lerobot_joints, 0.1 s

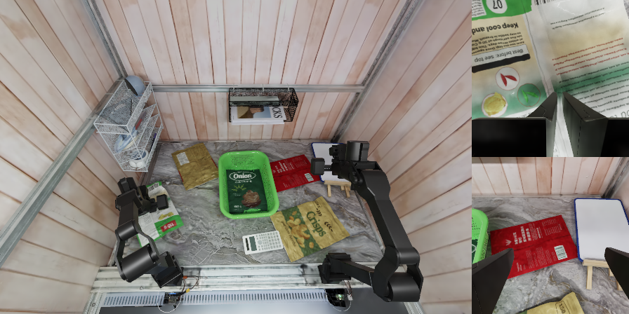R joints -1 69 75 -46 1 -1, 347 -310 290, 76 -2 -65, -1 -100 1, 86. L joints 32 81 48 -38 5 15, 259 450 72, 33 10 -94, 28 -96 0, 4. Camera -119 68 896, 64 -1 -77, -1 -100 0
{"right_j1.pos": -0.6, "right_j2.pos": 69.3, "right_j3.pos": 74.7, "right_j4.pos": -45.8, "right_j5.pos": 0.7, "right_j6.pos": -0.6, "right_grip.pos": 100, "left_j1.pos": 32.2, "left_j2.pos": 80.7, "left_j3.pos": 48.3, "left_j4.pos": -38.0, "left_j5.pos": 5.4, "left_j6.pos": 15.2, "left_grip.pos": 5}

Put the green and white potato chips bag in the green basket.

{"right_j1.pos": -0.6, "right_j2.pos": 69.3, "right_j3.pos": 74.7, "right_j4.pos": -45.8, "right_j5.pos": 0.7, "right_j6.pos": -0.6, "right_grip.pos": 100, "left_j1.pos": 26.1, "left_j2.pos": 74.0, "left_j3.pos": 54.3, "left_j4.pos": -49.6, "left_j5.pos": 3.6, "left_j6.pos": 9.2, "left_grip.pos": 0}
